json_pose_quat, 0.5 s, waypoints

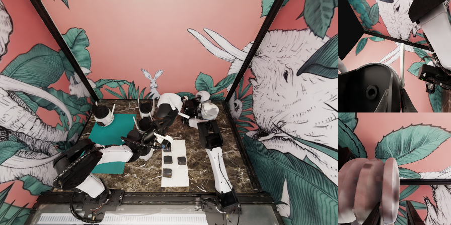R 648 -234 114, 83 -56 -1, 0 -2 100, 35. L 316 -15 276, 57 -76 31, 3 -36 -93, 16. Camera -56 -34 795, 64 3 -77, 6 -100 1
{"right": {"position": [0.648, -0.234, 0.114], "rotation": [0.620, 0.630, 0.327, 0.334], "gripper": 0.035}, "left": {"position": [0.316, -0.015, 0.276], "rotation": [0.183, -0.238, 0.536, -0.789], "gripper": 0.016}}

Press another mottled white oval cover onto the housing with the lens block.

{"right": {"position": [0.649, -0.235, 0.122], "rotation": [0.623, 0.627, 0.314, 0.346], "gripper": 0.000}, "left": {"rotation": [0.184, -0.238, 0.536, -0.789], "gripper": 0.000}}
